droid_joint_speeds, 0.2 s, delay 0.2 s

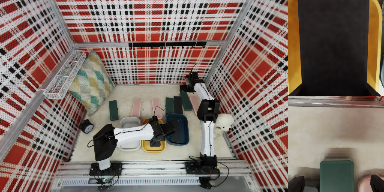R joints -3 144 133 -49 -3 -6, 607 -327 82, 50 2 -86, 4 -100 1, 87. L joints -69 102 77 -57 -19 -68, 179 -12 105, 34 -1 -94, -1 -100 0, 68. Camera -118 54 888, 64 0 -77, -1 -100 -1

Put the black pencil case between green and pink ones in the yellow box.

[0.00, 0.11, -0.10, 0.18, 0.00, 0.00, 0.00, 0.00, 0.18, -0.36, 0.54, -0.01, 0.02, 0.40]
